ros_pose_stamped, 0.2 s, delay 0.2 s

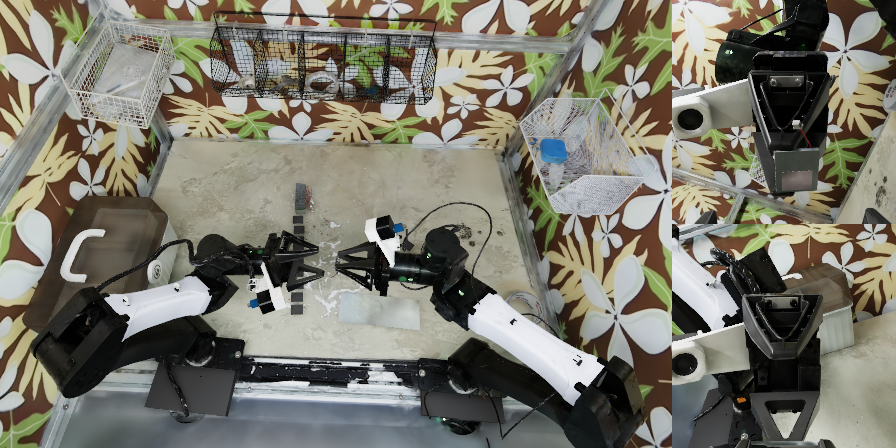R 139 -11 286, 4 100 -7, 96 -5 -28, 28. L 140 43 275, 1 -99 17, -26 -17 -95, 64. Camera -169 -16 926, 52 3 -85, 9 -100 2
right_pose: {position: {x: 0.1391, y: -0.0108, z: 0.2859}, orientation: {x: -0.592, y: -0.428, z: -0.420, w: 0.539}}
right_gripper: {position: 0.0281}
left_pose: {position: {x: 0.1400, y: 0.0435, z: 0.2746}, orientation: {x: 0.088, y: -0.638, z: 0.759, w: 0.095}}
left_gripper: {position: 0.0643}

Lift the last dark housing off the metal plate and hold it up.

right_pose: {position: {x: 0.1382, y: -0.0107, z: 0.2900}, orientation: {x: -0.585, y: -0.429, z: -0.426, w: 0.540}}
right_gripper: {position: 0.0149}
left_pose: {position: {x: 0.1391, y: 0.0432, z: 0.2736}, orientation: {x: 0.090, y: -0.640, z: 0.756, w: 0.100}}
left_gripper: {position: 0.0647}
